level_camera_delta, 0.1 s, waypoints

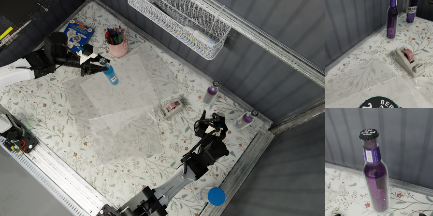R 196 929 252, 22 22 95, 96 11 -25, 62. L -224 873 445, 94 34 -1, -2 3 -100, 30. Camera 1120, 0 96 29, 100 0 0

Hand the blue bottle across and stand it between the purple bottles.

R443492504506479497509 L526501459496521503470
